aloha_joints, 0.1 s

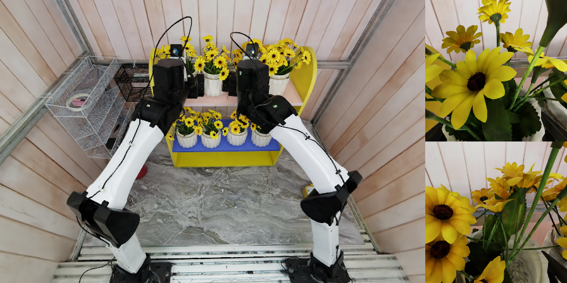R joints 39 119 140 -31 43 7, 506 -57 471, 99 -9 -14, -9 -100 -2, 94. L joints -23 103 119 -27 -18 -4, 505 139 466, 98 -9 -19, -9 -100 1, 93. Camera -50 61 802, 63 -1 -77, -2 -100 0
[-0.409, 1.798, 2.068, -0.471, -0.316, -0.071, 0.98, 0.674, 2.078, 2.444, -0.540, 0.751, 0.129, 1.00]

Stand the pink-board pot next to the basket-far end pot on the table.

[-0.397, 1.827, 2.103, -0.478, -0.298, -0.054, 1.00, 0.660, 2.091, 2.452, -0.552, 0.729, 0.110, 1.00]
